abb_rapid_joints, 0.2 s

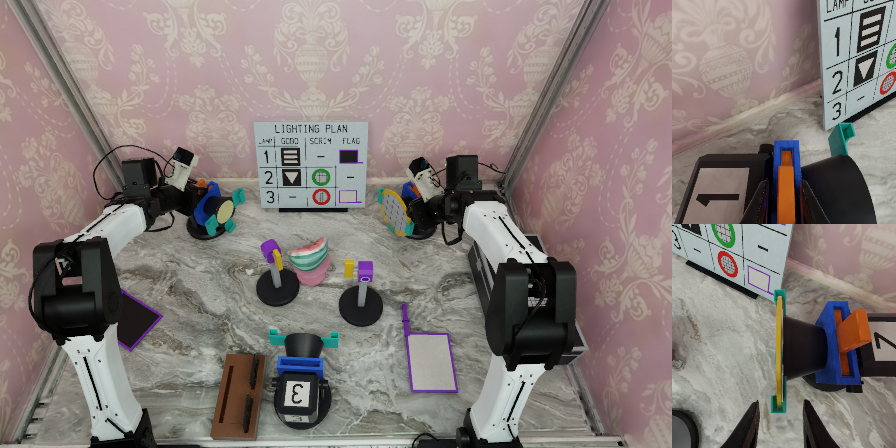R joints 1 107 87 -29 -19 -21, 495 -241 167, 59 33 -74, 49 -87 0, 31. L joints 7 120 91 -5 29 20, 581 286 151, 76 -40 -51, -48 -88 -3, 22. Camera -127 -39 879, 63 -1 -77, -1 -100 1
T_ROB_R: MoveAbsJ [0.9,106.8,86.5,-29.2,-19.3,-20.7], vmax, fine, tool0;
T_ROB_R: g_MoveTo 30.6;
T_ROB_L: MoveAbsJ [6.7,120.4,90.6,-5.3,28.8,20.3], vmax, fine, tool0;
T_ROB_L: g_MoveTo 21.8;

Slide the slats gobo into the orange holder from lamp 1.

T_ROB_R: MoveAbsJ [2.4,111.4,88.1,-26.7,-18.4,-20.2], vmax, fine, tool0;
T_ROB_R: g_MoveTo 29.5;
T_ROB_L: MoveAbsJ [7.3,117.7,90.3,-6.9,30.4,19.8], vmax, fine, tool0;
T_ROB_L: g_MoveTo 22.2;
